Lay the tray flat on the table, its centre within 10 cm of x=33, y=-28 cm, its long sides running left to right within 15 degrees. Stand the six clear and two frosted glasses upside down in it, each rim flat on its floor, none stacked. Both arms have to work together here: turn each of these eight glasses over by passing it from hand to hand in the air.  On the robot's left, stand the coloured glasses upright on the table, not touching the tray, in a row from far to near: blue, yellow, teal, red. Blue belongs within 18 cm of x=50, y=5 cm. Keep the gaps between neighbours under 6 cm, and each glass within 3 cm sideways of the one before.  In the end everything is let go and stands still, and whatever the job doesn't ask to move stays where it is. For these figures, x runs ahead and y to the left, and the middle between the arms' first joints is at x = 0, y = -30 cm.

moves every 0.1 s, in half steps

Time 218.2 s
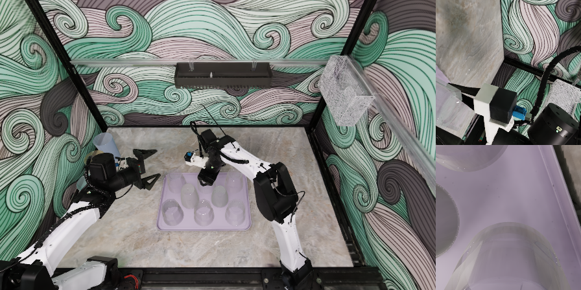C550 R489701376468595507534504594071 L448664368565531570499409542096

R499496511510500506490
R501504506507500502490
R503502503507500502490
R501500506507500502490
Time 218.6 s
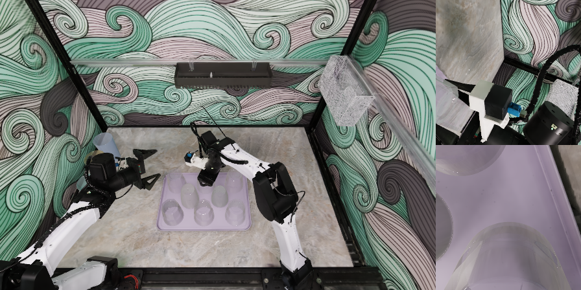C550 R488704377468594508534504594071 L448664368565531570499409542096

R501504504507500502490
R503504503
R504506501
R504504501
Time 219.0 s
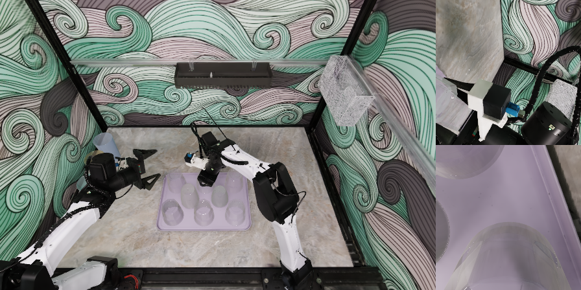C550 R488704377467594510534502594071 L448664368565531570499409542096

R504504501
R504504501
R504504501
R504504501
R504504501
R504504501
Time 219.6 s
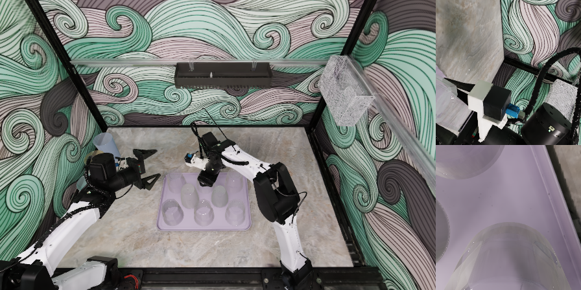C550 R488704377466593510534502594071 L448664368565531570499409542096

R504504501
R504504501
R504506501
R504504501500502498518
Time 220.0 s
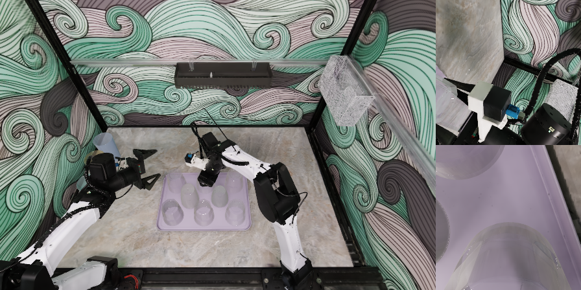C550 R488704377466593511534502594072 L448664368565531570499409542096

R504504501500502498518
R504504501500500498515
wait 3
R502492500
R503484497
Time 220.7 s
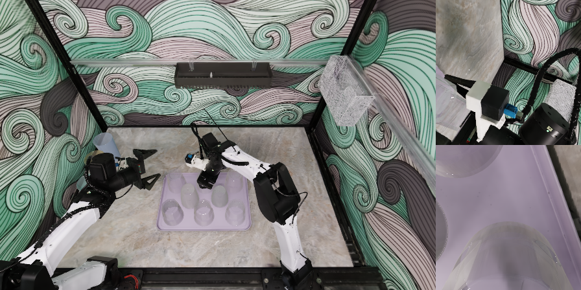C550 R488705377466594511534502594088 L448664368565531570499409542096

R509464496500502498500
R514442497500504500500
R527420499505512503500
R539404500508520506500
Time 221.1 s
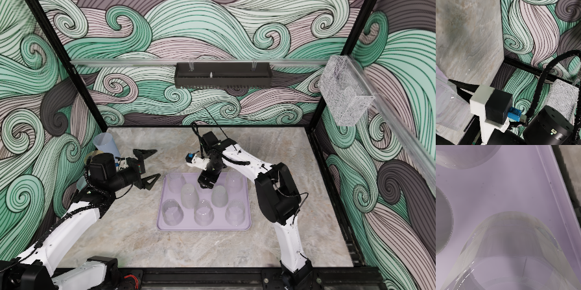C550 R490701376468594510536502593088 L448664368565531570499409542096

R560402501511532510500
R572412498511542512500
R580434496509548512500
R575444502509550512500
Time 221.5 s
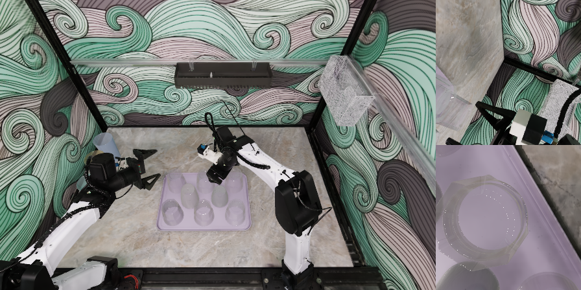C550 R502690375467592521553500585088 L448664368565531570499409542096

R570444509512552514500
R569440511516552515500
R571438511516552515500
R573436511518554514500
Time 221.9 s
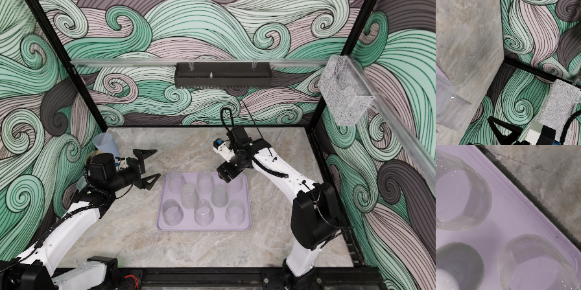C550 R514683375470590533572499569088 L448664368565531570499409542096

R569438513516552515500
R561446512516546513500
R550454512514538513500
R540462511513532511500
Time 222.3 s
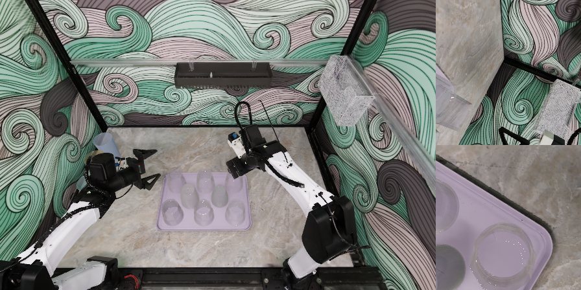C550 R523677376475587543585499552088 L448664368565531570499409542096

R533466510511528510500
R527468510510522508500
R523470509510520508500
R520472507510516506500
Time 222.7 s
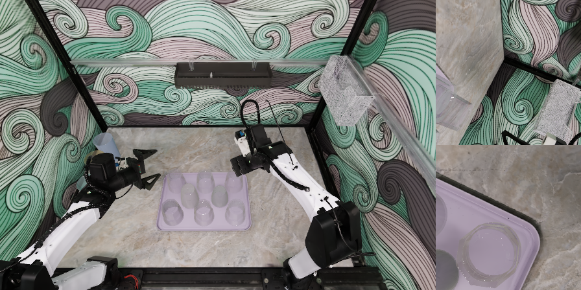C550 R527675376477585547590500544088 L448664368565531570499409542096

R516474504510514506500
R516474506510512506500
R518474506510514506500
R518474506510514506500
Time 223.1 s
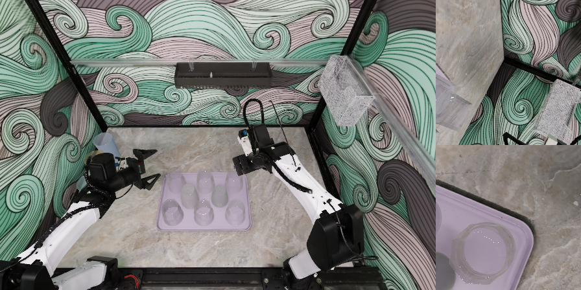C550 R529674376479585549592501539088 L448664368565531570499409542096

R512476505510510506500
R507478504509508504500
R504480507509506504500
R504482507509504504500
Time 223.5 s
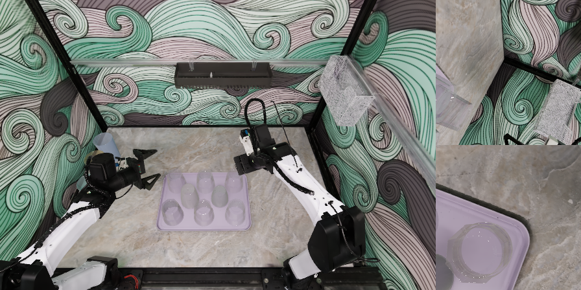C550 R530673376480584549593501537088 L448664368565531570499409542096

R503482505507504504500
R501480506507504504500
R501480506507504504500
R501486506507502502500
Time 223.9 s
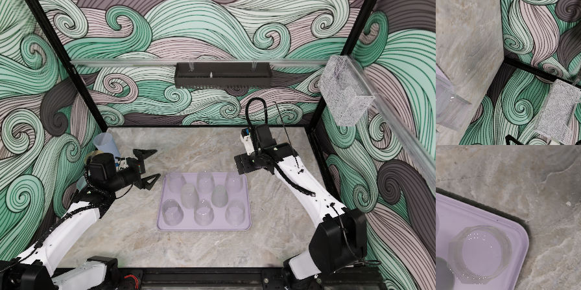C550 R531672376479583552593501536088 L448664368565531570499409542096

R501490506
R501498504
hold
hold
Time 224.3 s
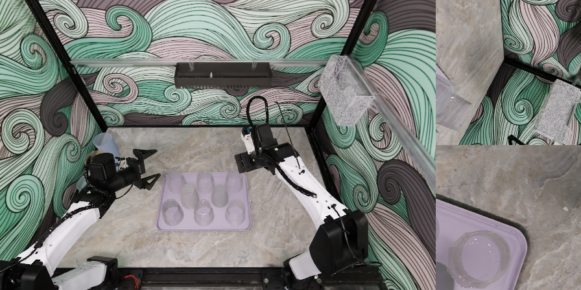C550 R531670377479582553593501536088 L448664368565531570499409542096

hold
hold
hold
hold
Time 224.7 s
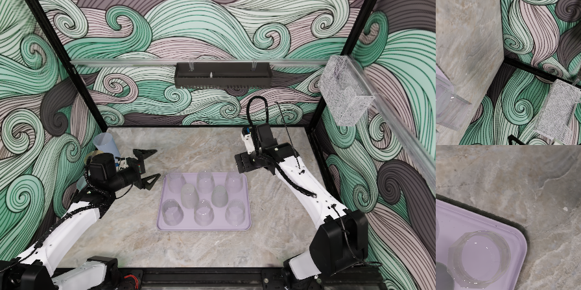C550 R531670377479582553593501536088 L448664368565531570499409542096

hold
hold
hold
hold
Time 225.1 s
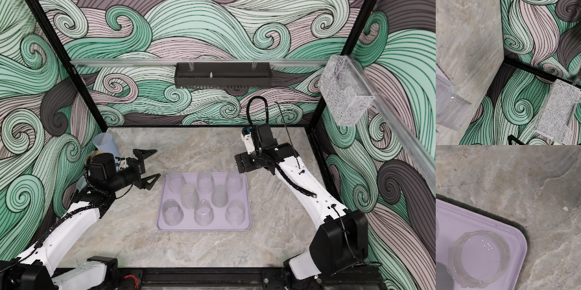C550 R531671377479582553593501536088 L448664368565531570499409542096

hold
hold
hold
hold
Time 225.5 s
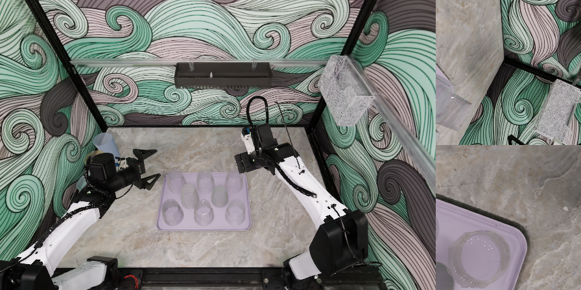C550 R531671377479582553593501536088 L448664368565531570499409542096

done
